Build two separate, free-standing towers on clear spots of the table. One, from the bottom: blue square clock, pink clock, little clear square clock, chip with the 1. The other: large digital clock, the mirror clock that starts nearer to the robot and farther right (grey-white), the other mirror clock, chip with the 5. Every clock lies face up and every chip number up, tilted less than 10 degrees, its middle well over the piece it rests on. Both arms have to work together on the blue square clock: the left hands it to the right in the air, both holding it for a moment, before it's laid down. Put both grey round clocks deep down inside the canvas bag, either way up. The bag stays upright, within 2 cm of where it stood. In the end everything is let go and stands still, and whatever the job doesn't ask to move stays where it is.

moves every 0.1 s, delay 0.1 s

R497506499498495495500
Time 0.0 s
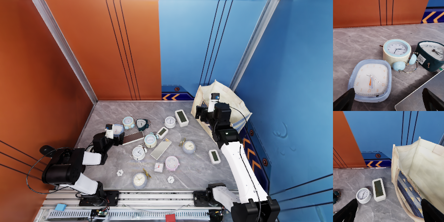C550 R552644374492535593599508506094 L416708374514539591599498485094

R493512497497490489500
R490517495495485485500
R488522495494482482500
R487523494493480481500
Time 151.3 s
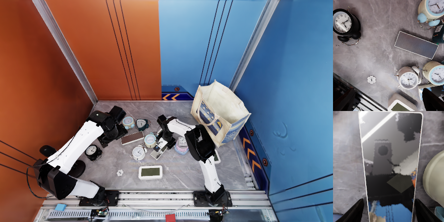C550 R494727354483598489422493562076 L426679343482596520576501565094

hold
hold
hold
R501500500499500500460
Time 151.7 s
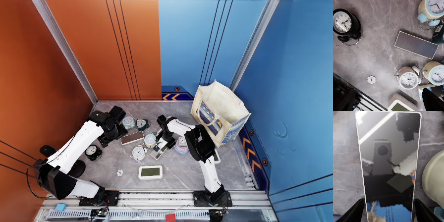C550 R494727354482598489422493562076 L426679343482596520576501565094

R500500500499500500460
R501500499499500500460
R501500499499500500460
R501500499499500500460
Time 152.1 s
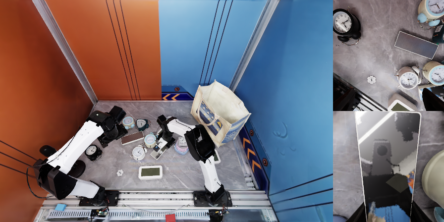C550 R494727354482598489422493562058 L426679343482596520576501565094

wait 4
R500485499
R500469499
R499447498500505501490
R497429500502509502490
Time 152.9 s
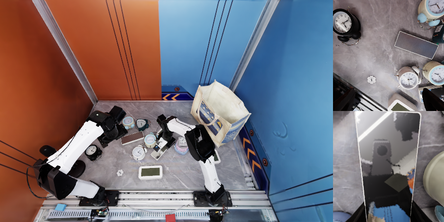C550 R495724354484598487422496563058 L426679343482596520576501565094

R496430490502515502490
R494435480503519503490
R491454467503524502490
R489470460502527502490
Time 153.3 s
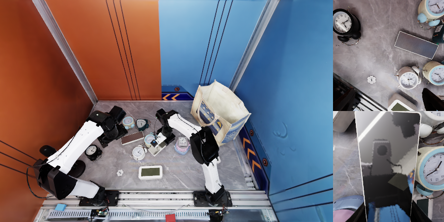C550 R493709351482598489431495572058 L426679343482596520576501565094

R489482457502529501490
R486485463504531502490
R487484482506524504490
R485483484507525506490
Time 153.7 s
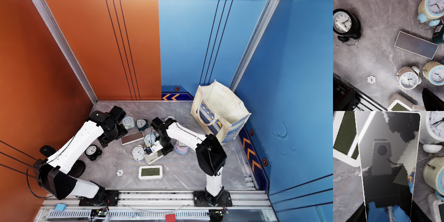C550 R491707334485598489449501586058 L426679343482596520576501565094

R484483481507527506490
R488484485507522505490
R484482480507523506490
R483483478507526507490
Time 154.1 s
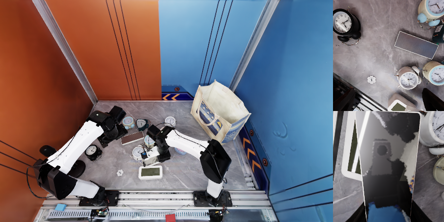C550 R489706325485599494467501594058 L426679343482596520576501565094

R487485485507522506490
R485483480507523507490
R484483478507526507490
R487484484506522507490
